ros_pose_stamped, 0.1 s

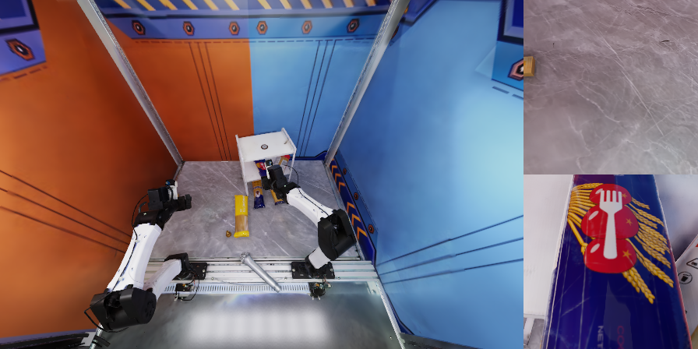R 419 -102 215, 78 25 -57, 32 -95 2, 60. L 284 345 211, 72 10 -69, 14 -99 0, 87. Camera -127 -67 890, 65 0 -76, -1 -100 -1
right_pose: {position: {x: 0.4194, y: -0.1020, z: 0.2155}, orientation: {x: -0.873, y: -0.148, z: -0.461, w: 0.066}}
right_gripper: {position: 0.0595}
left_pose: {position: {x: 0.2839, y: 0.3454, z: 0.2110}, orientation: {x: -0.916, y: -0.066, z: -0.394, w: 0.027}}
left_gripper: {position: 0.0873}

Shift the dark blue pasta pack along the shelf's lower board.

right_pose: {position: {x: 0.4190, y: -0.0815, z: 0.2623}, orientation: {x: -0.838, y: -0.108, z: -0.529, w: 0.083}}
right_gripper: {position: 0.0189}
left_pose: {position: {x: 0.2840, y: 0.3455, z: 0.2111}, orientation: {x: -0.916, y: -0.066, z: -0.394, w: 0.027}}
left_gripper: {position: 0.0874}
